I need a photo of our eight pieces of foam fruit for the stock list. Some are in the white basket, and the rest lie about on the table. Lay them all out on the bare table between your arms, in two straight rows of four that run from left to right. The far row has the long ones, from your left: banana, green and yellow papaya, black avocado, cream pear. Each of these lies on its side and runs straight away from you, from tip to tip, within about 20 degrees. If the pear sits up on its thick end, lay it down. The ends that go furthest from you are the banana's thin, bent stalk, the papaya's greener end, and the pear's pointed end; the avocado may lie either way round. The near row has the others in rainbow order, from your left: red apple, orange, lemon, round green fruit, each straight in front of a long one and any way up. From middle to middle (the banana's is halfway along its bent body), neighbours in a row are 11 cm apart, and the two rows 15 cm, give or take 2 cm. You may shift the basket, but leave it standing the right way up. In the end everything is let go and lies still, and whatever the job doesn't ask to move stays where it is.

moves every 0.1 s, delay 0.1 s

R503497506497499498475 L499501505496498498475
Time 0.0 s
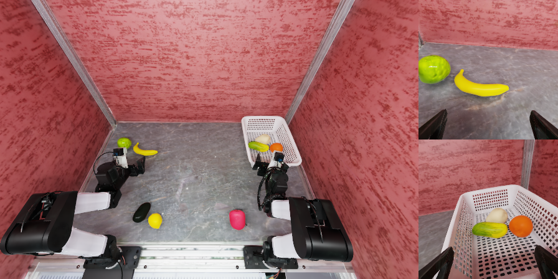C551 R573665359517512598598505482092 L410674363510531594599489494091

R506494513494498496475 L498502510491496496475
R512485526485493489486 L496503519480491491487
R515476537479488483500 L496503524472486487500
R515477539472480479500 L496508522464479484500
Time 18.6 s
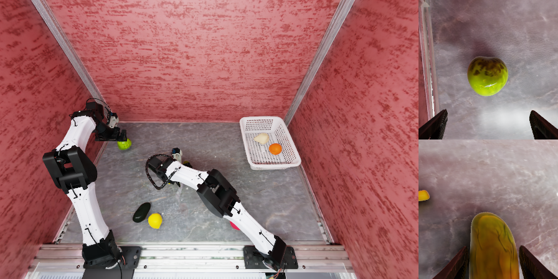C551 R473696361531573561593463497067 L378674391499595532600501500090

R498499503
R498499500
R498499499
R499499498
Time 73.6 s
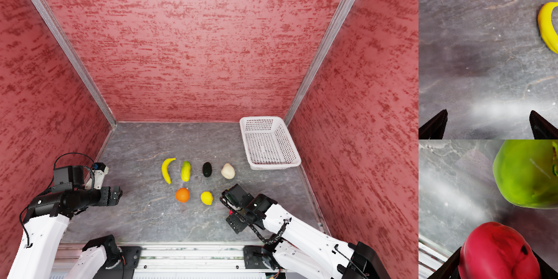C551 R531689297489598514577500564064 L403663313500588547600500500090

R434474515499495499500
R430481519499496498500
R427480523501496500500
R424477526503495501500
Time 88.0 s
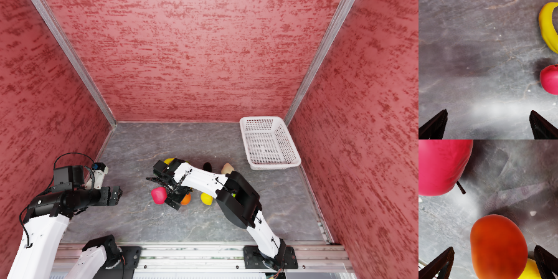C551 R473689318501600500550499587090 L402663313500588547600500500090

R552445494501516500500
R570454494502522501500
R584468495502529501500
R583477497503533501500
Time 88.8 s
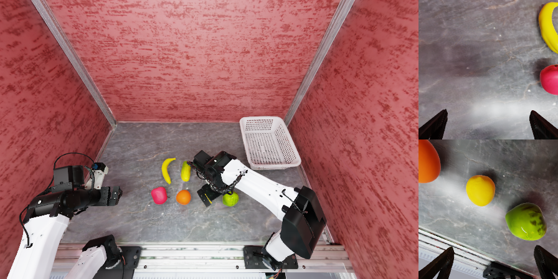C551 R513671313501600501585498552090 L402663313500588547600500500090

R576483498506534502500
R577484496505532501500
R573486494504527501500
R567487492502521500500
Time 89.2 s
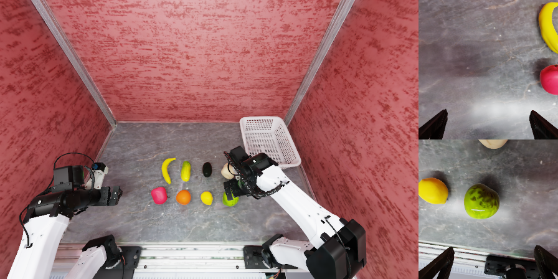C551 R538666314499600507599500516090 L402663313500588547600500500090

R549490492501512500500
R533493493500504499500
R516496494
R507497495500497500500
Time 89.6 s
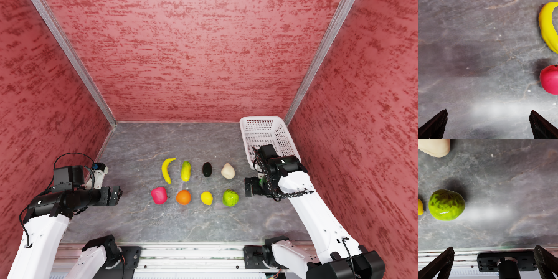C551 R554664313501600508600499496090 L402663313500588547600500500090

R503497496501497500500
R503497497
R503496497
R503496497
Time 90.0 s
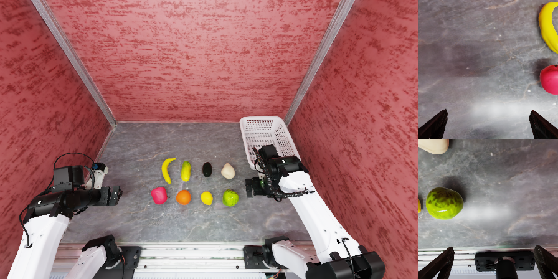C551 R554664312501600508600499498090 L402663313500588547600500500090

R502497498
R501498499
hold
hold
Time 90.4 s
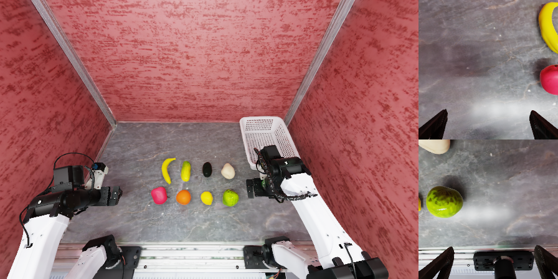C551 R555663312501600509600499500090 L402663313500588547600500500090

hold
hold
hold
hold
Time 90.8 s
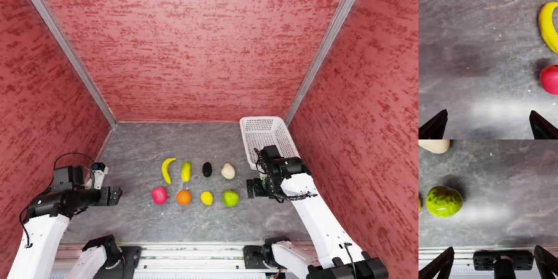C551 R555663312501600509600499500090 L402663313500588547600500500090

hold
hold
hold
hold
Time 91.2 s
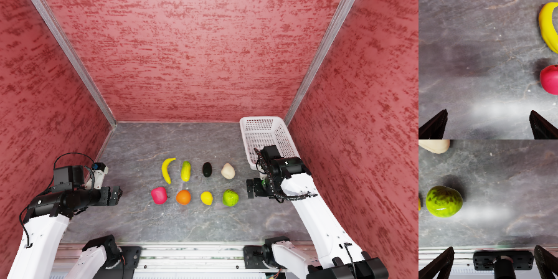C551 R555663312501600509600499500090 L402663313500588547600500500090

hold
hold
hold
hold
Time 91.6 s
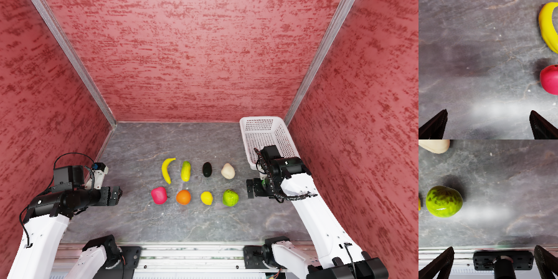C551 R555663312501600509600499500090 L402663313500588547600500500090

done
